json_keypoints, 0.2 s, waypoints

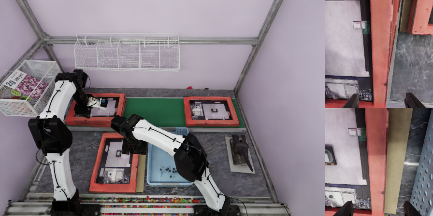R 239 64 100, 0 7 -100, 0 -100 -7, 56. L 443 322 154, 8 1 -100, -100 -2 -8, 57. Camera -108 -61 873, 63 0 -78, 0 -100 1
{"right": {"points": [239.6, 55.3, 219.7, 239.1, 101.7, 102.7, 239.3, 25.9, 97.3]}, "left": {"points": [433.5, 321.0, 273.8, 404.4, 321.0, 151.3, 480.8, 322.3, 157.1]}}

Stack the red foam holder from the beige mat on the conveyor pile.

{"right": {"points": [242.5, 60.8, 204.2, 244.6, 112.6, 89.3, 244.9, 36.1, 80.6]}, "left": {"points": [433.6, 321.0, 273.7, 404.2, 321.0, 151.1, 481.2, 322.3, 157.0]}}
